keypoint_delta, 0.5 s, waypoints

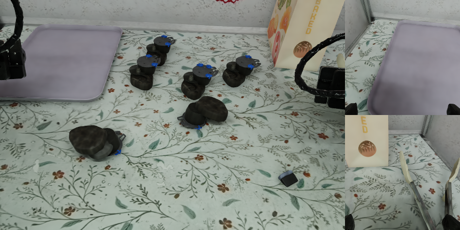R 355 317 475, 32 35 88, 95 -10 -31, 92. L -332 296 503, -12 42 90, 99 -1 14, 92. Camera 413, 2 65 76, 100 -3 0

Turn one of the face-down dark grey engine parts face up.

R344475454498540481499530487 L466433472594522425605520533
